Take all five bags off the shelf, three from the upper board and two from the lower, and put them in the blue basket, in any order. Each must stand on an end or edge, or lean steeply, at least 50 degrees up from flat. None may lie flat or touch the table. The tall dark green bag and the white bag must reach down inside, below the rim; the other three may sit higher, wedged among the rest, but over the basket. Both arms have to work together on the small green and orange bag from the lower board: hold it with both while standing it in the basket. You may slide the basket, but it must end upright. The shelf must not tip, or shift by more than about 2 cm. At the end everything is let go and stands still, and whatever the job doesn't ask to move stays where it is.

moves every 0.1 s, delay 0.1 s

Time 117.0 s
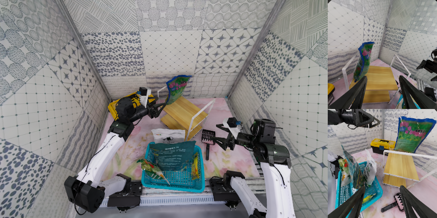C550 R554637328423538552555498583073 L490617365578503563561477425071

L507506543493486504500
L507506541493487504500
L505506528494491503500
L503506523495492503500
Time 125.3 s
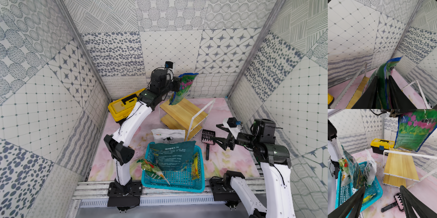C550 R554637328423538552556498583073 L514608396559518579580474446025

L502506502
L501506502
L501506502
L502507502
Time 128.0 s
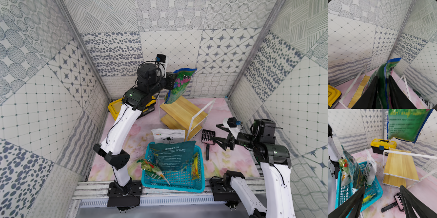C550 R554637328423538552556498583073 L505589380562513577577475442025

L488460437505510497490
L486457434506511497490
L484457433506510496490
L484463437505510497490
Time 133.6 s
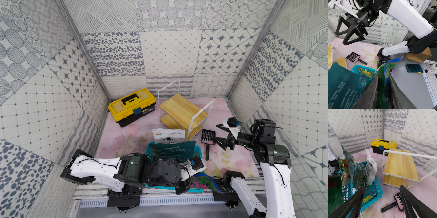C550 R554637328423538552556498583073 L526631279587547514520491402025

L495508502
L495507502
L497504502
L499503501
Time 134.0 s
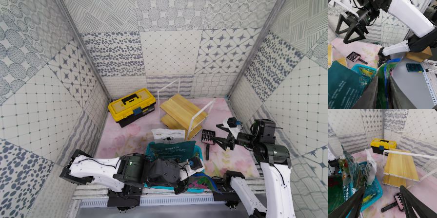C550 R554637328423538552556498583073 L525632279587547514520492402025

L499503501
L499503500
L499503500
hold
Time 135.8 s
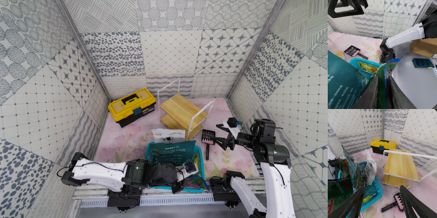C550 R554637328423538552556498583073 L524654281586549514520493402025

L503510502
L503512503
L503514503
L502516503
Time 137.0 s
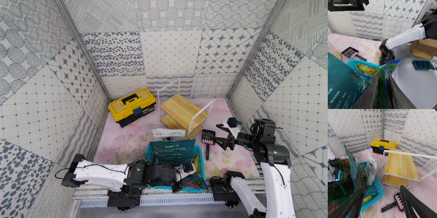C550 R554637328423538552556498583073 L525658282589543513519491402025

L499517502501499506490
L499517502501499506490
L499516502501499506490
L499516502501499506490
L499515502501499505490
L498513502501499505490
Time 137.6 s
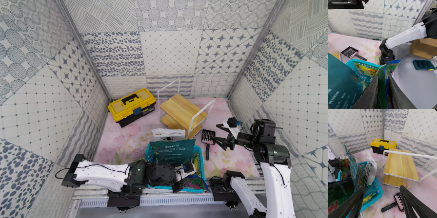C550 R554637328423538552556498583073 L526659282589544513519491402025

L497511502501499504490
L497509502501499504490
L497508502501499504490
L497507502500499503490
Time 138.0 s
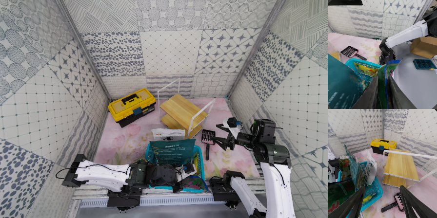C550 R554637328423538552556498583073 L526660282588545514519492402025

L496507502500499503490
L496506502
L496505502
L497505501
L497505501
L497504501
L497504501
L497503501
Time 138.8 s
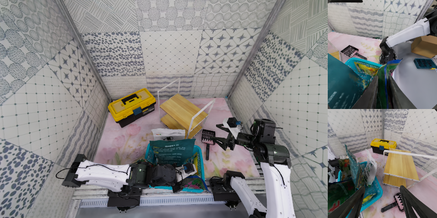C550 R554637328423538552556498583073 L526661283588546514520492402025

L498503501
L498502501
hold
hold
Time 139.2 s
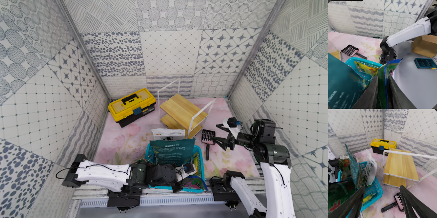C550 R554637328423538552556498583073 L525661283587546514520492402025

hold
hold
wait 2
L501500500500500500521
L501500500500500500521
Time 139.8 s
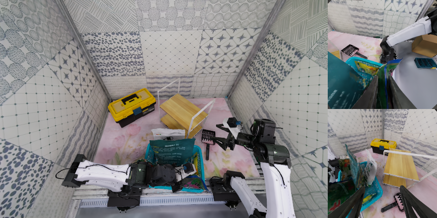C550 R554637328423538552556498583073 L525661283587547514520492402027

L501499500500500500518
L504494496499502497500
L505493496500502497500
L505493496500502497500
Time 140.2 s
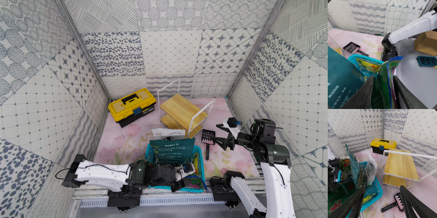C550 R554637328423538552556498583073 L523663284585550516522494403045

L505493496499502497515
L505493496499502497515
L505493496499502497508
L505493496499502497500
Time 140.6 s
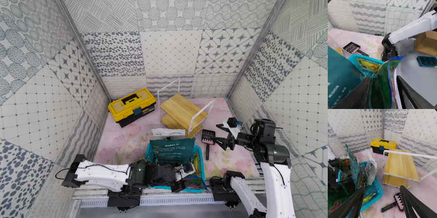C550 R554637328423538552556498583073 L524663284585550516522494403059

L504493496499502497500
L504494497499502497500
L503495497
L502496498
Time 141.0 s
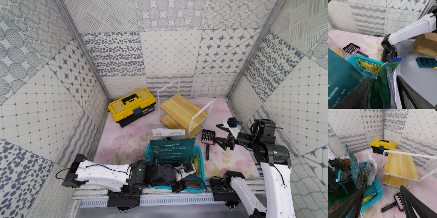C550 R554637328423538552556498583073 L525662283586548515521493403059

L498495499
L495494499
L488487498
L481480498
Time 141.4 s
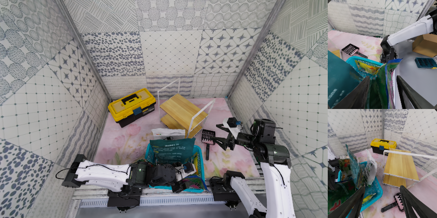C550 R554637328423538552556498583073 L524661283587547515521492402059

L473473498
L468471497
L464473501501498503500
L462476506501496504500
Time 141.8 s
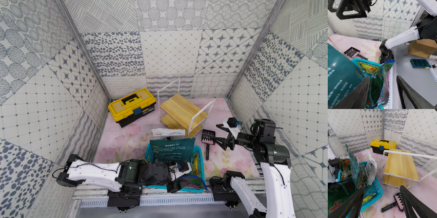C550 R554637328423538552556498583073 L518649281589543513518491402059

L462475518502494504500
L462473529502492504500
L463470536503490503500
L463470537504491503500
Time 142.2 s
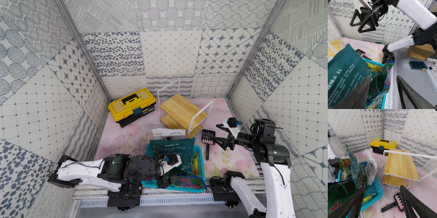C550 R554637328423538552556498583073 L507635289589540521526492404059

L464473534504492504500
L464476534504493504500
L465478533504493504500
L467480532504494504500
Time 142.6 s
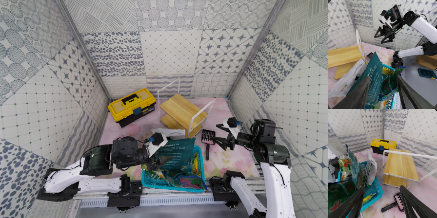C550 R554637328423538552556498583073 L495621303586535536541495409059

L471483529503495504500
L475484528503496504500
L477485527502497504500
L478483528502497503500
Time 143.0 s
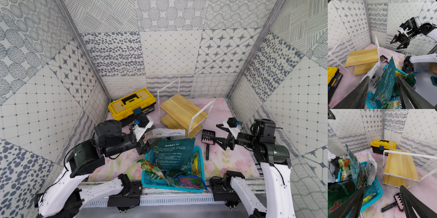C550 R554637328423538552556498583073 L484611317580532551554500416059

L487491513
L497501499499506502500
L503508488498508502500
L502508490498506502500
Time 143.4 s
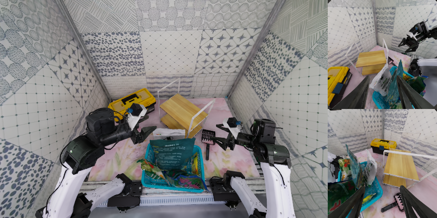C550 R554637328423538552556498583073 L481607322579531553555502417059

L500508493497503502500
L499508495497502502500
L499507496
L499504498
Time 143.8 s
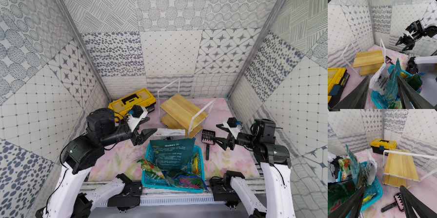C550 R554637328423538552556498583073 L481609320580533550553502415059

L499503499
hold
hold
hold
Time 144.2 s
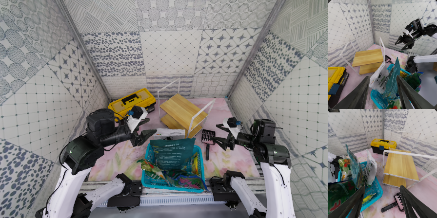C550 R554637328423538552556498583073 L481609320580534550553501415059

hold
hold
hold
hold
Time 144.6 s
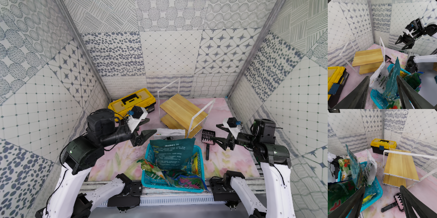C550 R554637328423538552556498583073 L481609320580534550553501415059

hold
hold
hold
hold
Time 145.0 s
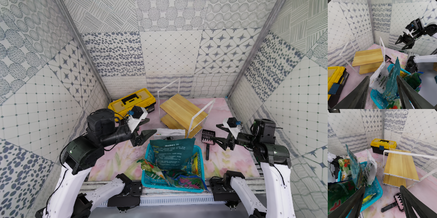C550 R554637328423538552556498583073 L481609320580534550553501415059

hold
hold
hold
hold
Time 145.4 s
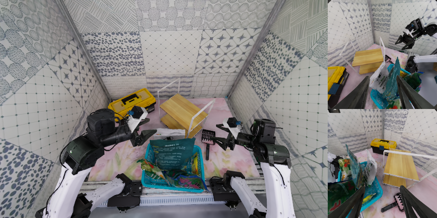C550 R554637328423538552556498583073 L481609320580534550553501415059

done
